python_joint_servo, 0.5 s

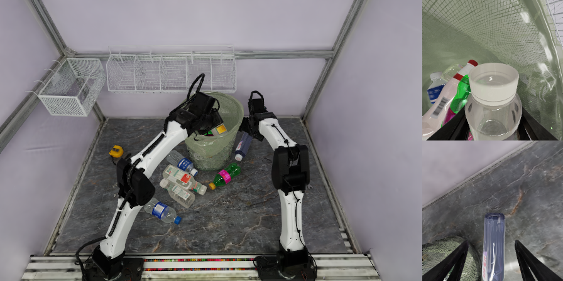R joints 7 131 114 -42 3 33, 564 -235 96, 51 1 -86, -38 -89 -24, 77. L joints -37 135 142 -49 -7 -56, 508 -57 227, 64 -36 -68, 15 -81 57, 55. Camera -121 -40 885, 62 0 -78, -1 -100 0
right.servo_j([0.128, 2.283, 1.987, -0.738, 0.049, 0.570])
right.gripper.move(0.077)
left.servo_j([-0.653, 2.357, 2.473, -0.859, -0.115, -0.981])
left.gripper.move(0.055)

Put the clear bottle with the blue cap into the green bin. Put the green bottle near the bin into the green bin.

right.servo_j([0.135, 2.324, 1.978, -0.719, 0.062, 0.581])
right.gripper.move(0.078)
left.servo_j([-0.655, 2.369, 2.466, -0.853, -0.141, -0.973])
left.gripper.move(0.074)
